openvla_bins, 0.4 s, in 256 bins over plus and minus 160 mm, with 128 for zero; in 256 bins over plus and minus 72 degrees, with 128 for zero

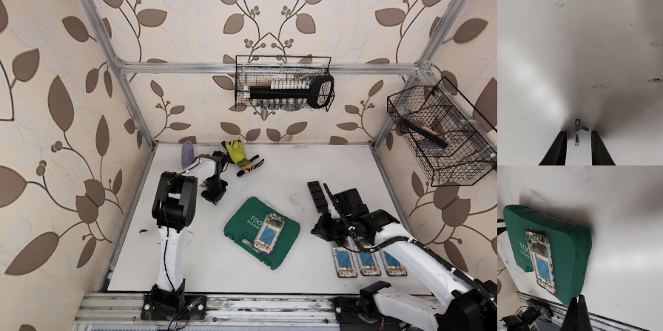R 224 224 820, -49 34 80, 73 66 17, 0. L -135 147 1027, 0 64 77, 49 -68 55, 22. Camera 899, -1 -63 -77

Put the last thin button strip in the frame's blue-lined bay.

128 128 128 128 128 128 0 128 129 129 127 128 128 27
